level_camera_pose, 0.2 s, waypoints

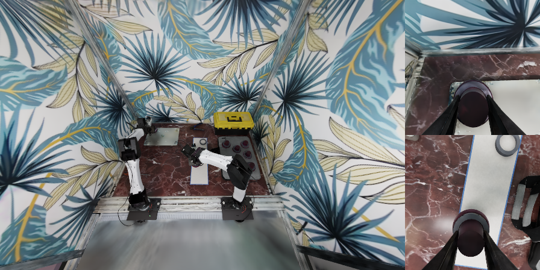R -38 800 379, -5 93 36, 98 -2 19, 41. L -474 844 735, 1 70 71, 100 0 -1, 44. Camera 888, 1 79 62, 100 -2 0
R491700345495593536598498519041 L382711434501570571600500499044

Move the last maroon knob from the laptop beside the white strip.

R499696349491592538598502518000 L383709431500574567600499501000
